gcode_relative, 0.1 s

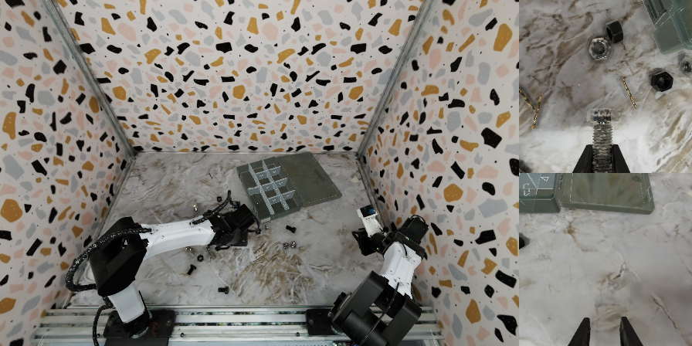R 246 -397 123, 68 24 -69, 33 -94 1, 25. L 262 22 66, 39 -10 -91, -9 -99 7, 15. Camera -131 -47 883, 65 -2 -76, -1 -100 1

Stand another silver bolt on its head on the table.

T1 G91 G1 X0.0 Y0.0 Z0.0 A0.0 B0.0 C0.0 S24.7
T2 G91 G1 X-5.2 Y-2.2 Z2.0 A0.3 B4.1 C0.7 S0.0
